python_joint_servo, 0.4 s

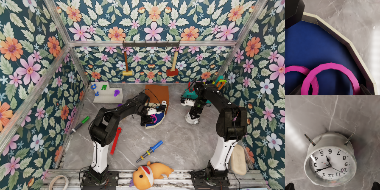R joints 3 114 95 -69 0 -57, 382 -292 88, 0 0 -100, 87 -50 0, 93. L joints -30 115 81 -33 28 48, 353 8 59, 5 -56 -82, -100 -9 0, 65. Camera -119 66 889, 64 1 -77, 0 -100 -1
right.servo_j([0.046, 1.993, 1.650, -1.208, 0.001, -0.999])
right.gripper.move(0.093)
left.servo_j([-0.527, 2.011, 1.411, -0.568, 0.489, 0.839])
left.gripper.move(0.065)

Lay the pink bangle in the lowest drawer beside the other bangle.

left.servo_j([-0.527, 2.031, 1.420, -0.542, 0.488, 0.836])
left.gripper.move(0.024)
